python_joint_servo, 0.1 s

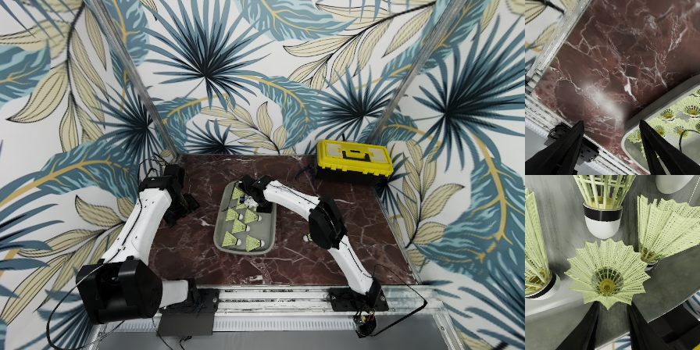R joints 48 139 120 -67 23 -36, 372 17 48, 31 -20 -93, 94 -10 34, 36. L joints 5 81 70 -72 -6 -39, 261 344 159, 12 11 -99, 70 -72 0, 74. Camera -43 58 798, 62 -2 -78, -1 -100 2
right.servo_j([0.837, 2.426, 2.103, -1.177, 0.400, -0.621])
right.gripper.move(0.036)
left.servo_j([0.084, 1.412, 1.230, -1.253, -0.096, -0.680])
left.gripper.move(0.074)

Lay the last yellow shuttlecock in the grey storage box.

right.servo_j([0.830, 2.400, 2.238, -1.331, 0.358, -0.490])
right.gripper.move(0.037)
